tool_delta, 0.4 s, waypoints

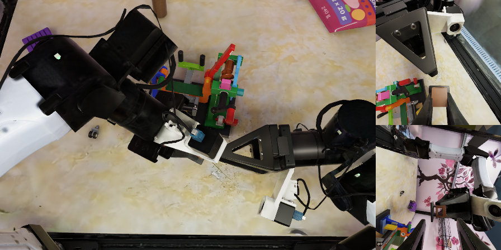R 61 475 160, -100 3 -6, -1 -98 -19, 51. L 5 469 169, 63 76 -16, -46 20 -86, 20. Camera 712, -1 91 41, 100 1 0

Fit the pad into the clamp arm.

R503500500499499496501 L501502497500500499480
